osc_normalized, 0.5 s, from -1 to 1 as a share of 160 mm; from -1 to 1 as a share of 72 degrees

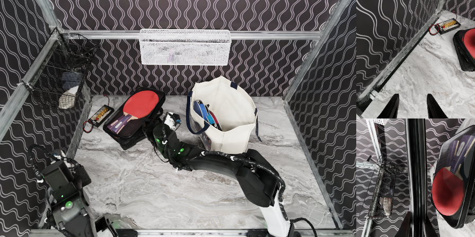R 393 187 220, 82 54 -17, -5 -24 -97, 14. L 185 429 195, 66 43 -62, 55 -83 0, 39. Camera -119 61 888, 62 -1 -78, 0 -100 1

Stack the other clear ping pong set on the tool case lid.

[0.184, 0.085, -0.617, 0.019, 0.030, -0.013, 1.00, 0.000, 0.000, 0.000, 0.000, 0.000, 0.000, 0.15]
